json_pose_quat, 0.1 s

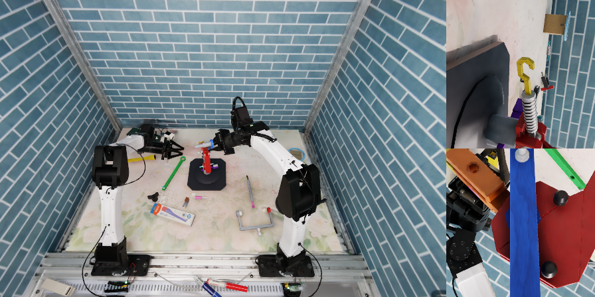R 386 -17 242, 15 79 -60, -81 -24 -53, 13. L 485 139 100, 7 -95 -29, 6 -28 96, 36. Camera -151 -63 861, 65 -1 -76, 0 -100 1
{"right": {"position": [0.386, -0.017, 0.242], "rotation": [0.425, -0.775, 0.444, 0.146], "gripper": 0.013}, "left": {"position": [0.485, 0.139, 0.100], "rotation": [0.596, 0.801, 0.047, 0.012], "gripper": 0.036}}

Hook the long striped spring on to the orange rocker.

{"right": {"rotation": [0.425, -0.775, 0.444, 0.147], "gripper": 0.000}, "left": {"position": [0.471, 0.126, 0.098], "rotation": [0.622, 0.781, 0.050, -0.038], "gripper": 0.037}}
